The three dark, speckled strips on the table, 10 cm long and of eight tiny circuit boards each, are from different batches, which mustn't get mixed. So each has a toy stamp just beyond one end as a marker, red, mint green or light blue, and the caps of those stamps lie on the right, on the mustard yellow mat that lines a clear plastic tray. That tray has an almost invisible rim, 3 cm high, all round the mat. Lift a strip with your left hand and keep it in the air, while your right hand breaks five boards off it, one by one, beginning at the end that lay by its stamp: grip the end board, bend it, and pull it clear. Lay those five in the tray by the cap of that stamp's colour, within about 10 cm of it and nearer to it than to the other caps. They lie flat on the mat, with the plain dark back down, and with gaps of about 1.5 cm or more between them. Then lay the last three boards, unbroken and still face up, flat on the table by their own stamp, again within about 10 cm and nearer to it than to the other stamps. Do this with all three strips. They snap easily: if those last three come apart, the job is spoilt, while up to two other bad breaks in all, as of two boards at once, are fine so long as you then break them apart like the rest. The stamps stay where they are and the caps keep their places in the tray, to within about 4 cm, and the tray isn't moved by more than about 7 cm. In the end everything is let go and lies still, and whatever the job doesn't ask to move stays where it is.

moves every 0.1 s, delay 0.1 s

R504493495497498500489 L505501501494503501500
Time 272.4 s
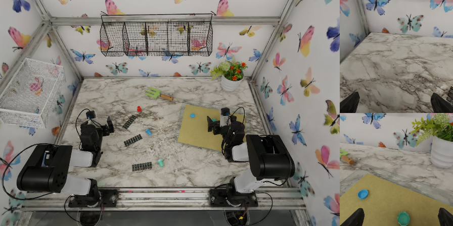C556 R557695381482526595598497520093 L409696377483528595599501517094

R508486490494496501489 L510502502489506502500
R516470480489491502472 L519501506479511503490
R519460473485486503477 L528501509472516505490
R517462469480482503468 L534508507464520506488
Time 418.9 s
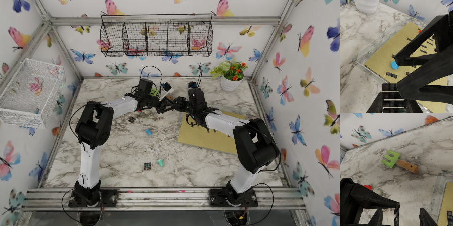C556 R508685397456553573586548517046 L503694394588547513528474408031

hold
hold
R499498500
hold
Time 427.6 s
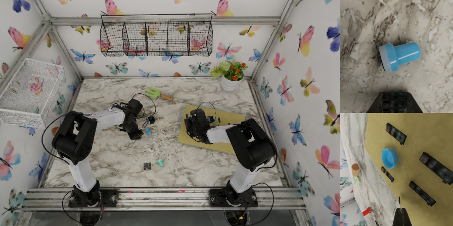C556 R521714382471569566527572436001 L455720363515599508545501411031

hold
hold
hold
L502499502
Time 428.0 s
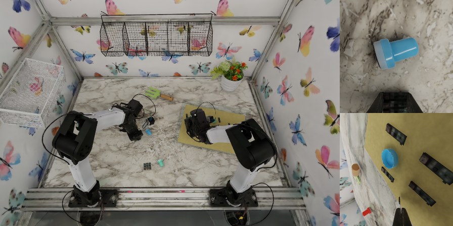C556 R521714382471569566527572436001 L455720362514599506545500411031

L502499502
L502499502
L502499502
L501498502
L501499502
L501498502
L501499502
L501499502
L501499502
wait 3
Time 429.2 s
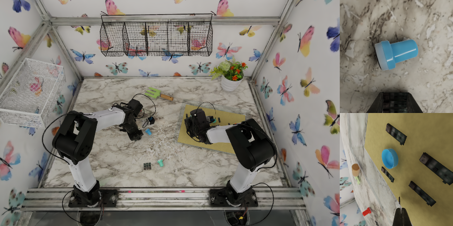C556 R521714382471569566527572436001 L455720362514599506545499411031

hold
R500499500500500500514 L500499500501500500515
R501499499500500500512 L500499500501500500515
R504492491500500500511 L500488500500500500511
R507486484 L499477500
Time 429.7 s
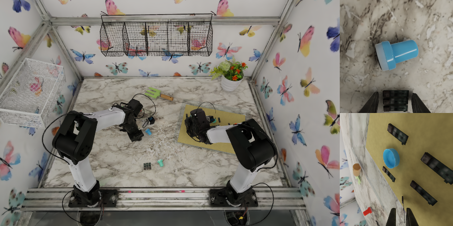C556 R521713382471568567526573437013 L455720362514599507545499411044

R510465483498498498509 L496455496
R511448487497496495508 L492437490
R522452484496486483511 L483430479500501500508
R534462480495477472507 L475432471500501501508
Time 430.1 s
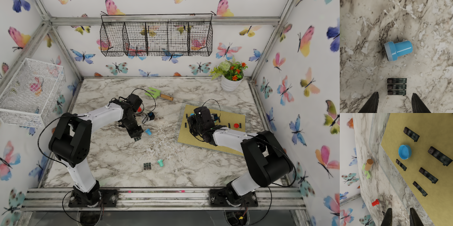C556 R523699378470566569528575440023 L455708363515599508545500411046

R545484469492469462510 L471448466497501502507
R548498462488464457506 L472461466495501503500
R546500460488461456509 L479473473495501502500
R545495461489459457506 L483480478496502502500
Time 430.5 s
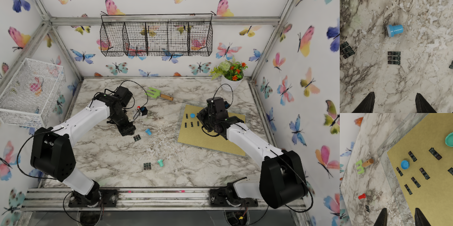C556 R537687374479576562563559449036 L449691357515598509546501411054

R542492463491460460509 L489486484498502501500
R541489465491461462506 L493490489
R536491470492466466506 L496492493
R532492475493470470500 L496493495
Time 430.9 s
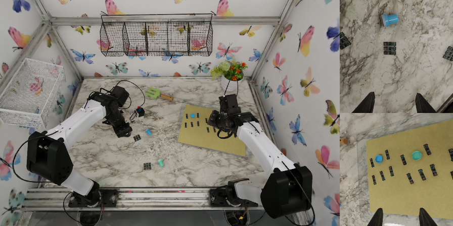C556 R551683364490585551593526474046 L446689354514599506546499411054

R524494481494477477500 L497493495
R519495486495482482500 L497493495
R511495492497488489500 L497494496
R506496496498493494500 L498496497
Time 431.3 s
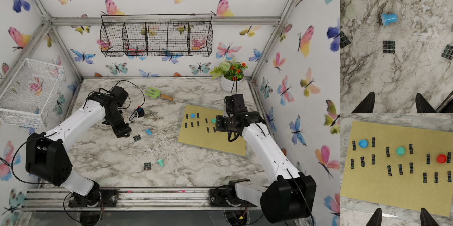C556 R558682359499589546600504494048 L446688353514599507545500411054

R503496498498496497500 L499499499
R501496500
R501496500
R500496501
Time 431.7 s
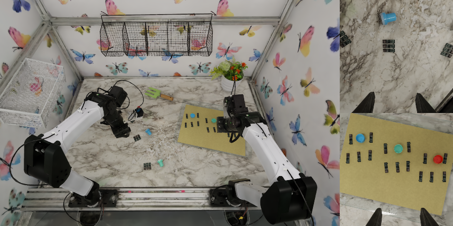C556 R559682358501589545600500499048 L445687352514599507545500411054

R500497501
hold
hold
R500503500
